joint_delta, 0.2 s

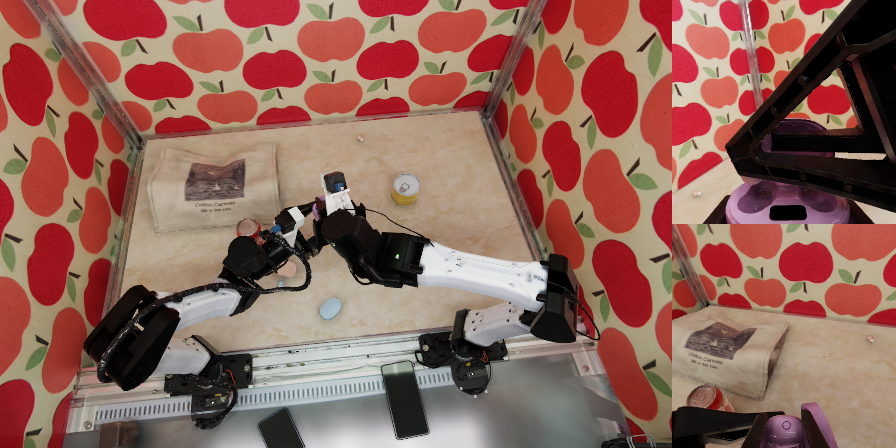R joints 66 75 65 -16 43 23, 260 -4 296, 89 32 -31, 31 -95 -8, 20. L joints -42 79 24 65 18 3, 251 1 250, 48 -86 17, -86 -50 -10, 59. Camera -164 3 977, 48 -3 -88, -10 -99 -2

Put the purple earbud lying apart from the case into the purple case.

R497505485505480500495 L500500500500500500486
